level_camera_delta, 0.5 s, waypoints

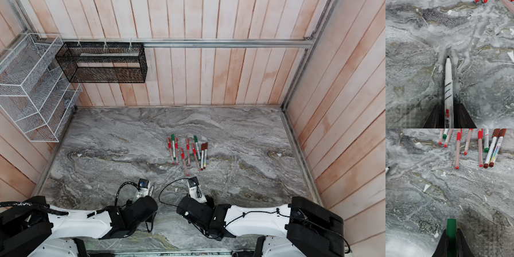R 11 823 328, -21 71 67, 95 -1 31, 11. L -177 864 339, 13 72 68, 98 0 -18, 25. Camera 878, 0 77 64, 100 0 0

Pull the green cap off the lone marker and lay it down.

R512543498498514498489 L497477501501498502501
